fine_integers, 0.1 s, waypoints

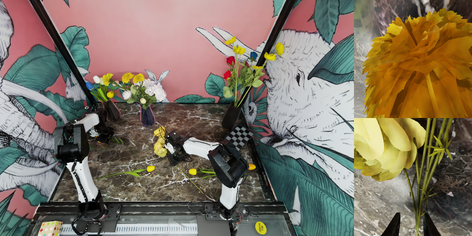R 250 -49 26, 2 26 -97, 55 -81 -20, 30. L 389 363 24, -1 1 -100, 97 -23 -1, 28. Camera -118 -53 882, 63 -2 -77, 0 -100 2
25005,-4938,2633,-27740,-8257,-1382,3006,38869,36294,2432,-24527,-19483,-13,2831

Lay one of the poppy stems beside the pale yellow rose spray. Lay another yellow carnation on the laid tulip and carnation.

24919,-5491,4427,-27765,-8307,-1177,3066,38830,36257,4489,-24574,-19428,38,2878
